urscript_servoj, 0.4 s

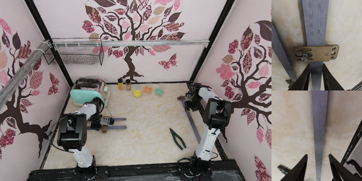R joints -12 120 94 -65 0 -16, 388 -391 51, -1 1 -100, 6 -100 -1, 52. L joints -2 99 59 -54 -2 87, 272 304 27, -5 4 -100, -100 -3 5, 27. Camera -147 64 889, 67 -3 -74, -3 -100 2
servoj([-0.2123, 2.0999, 1.6462, -1.1312, 0.0038, -0.2748]) # right
rq_move(107) # right
servoj([-0.0275, 1.7201, 1.0290, -0.9390, -0.0302, 1.5175]) # left
rq_move(177) # left

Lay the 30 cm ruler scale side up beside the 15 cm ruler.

rq_move(105) # right
servoj([-0.0091, 1.7538, 1.0351, -0.9554, 0.0048, 1.5431]) # left
rq_move(255) # left
